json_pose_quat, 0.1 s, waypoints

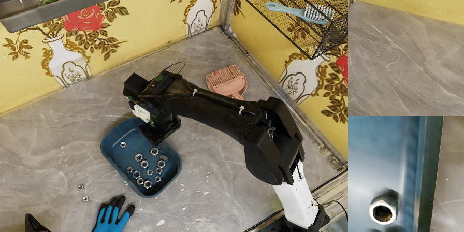R 385 -88 77, -3 14 -99, 30 -94 -14, 39. L 319 331 118, 96 17 -20, 20 -97 14, 90. Camera 124 -14 744, 41 -20 -89, -47 -88 -2
{"right": {"position": [0.385, -0.088, 0.077], "rotation": [0.072, -0.986, -0.150, 0.003], "gripper": 0.039}, "left": {"position": [0.319, 0.331, 0.118], "rotation": [0.009, -0.767, -0.119, -0.630], "gripper": 0.090}}

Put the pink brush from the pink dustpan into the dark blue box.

{"right": {"position": [0.384, -0.120, 0.124], "rotation": [0.055, -0.988, -0.141, 0.009], "gripper": 0.040}, "left": {"rotation": [0.010, -0.767, -0.119, -0.631]}}
